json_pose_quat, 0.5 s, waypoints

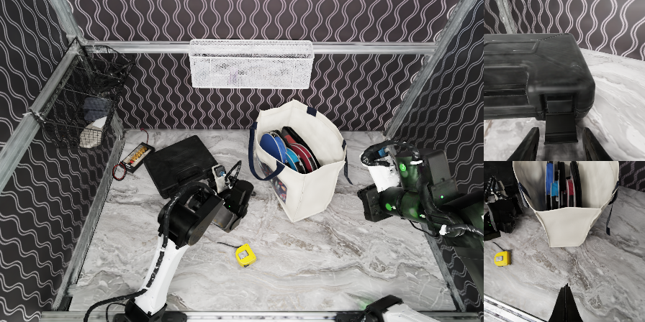R 225 -222 333, 61 22 -76, 34 -94 0, 0. L 474 153 28, 85 48 -24, 49 -87 -2, 45. Camera -119 61 888, 62 -1 -78, 0 -100 1
{"right": {"position": [0.225, -0.222, 0.333], "rotation": [0.060, -0.923, -0.162, -0.343], "gripper": 0.000}, "left": {"position": [0.474, 0.153, 0.028], "rotation": [0.163, -0.763, -0.192, -0.595], "gripper": 0.045}}

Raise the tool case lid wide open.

{"right": {"gripper": 0.001}, "left": {"position": [0.461, 0.161, 0.070], "rotation": [0.134, -0.781, -0.170, -0.586], "gripper": 0.069}}
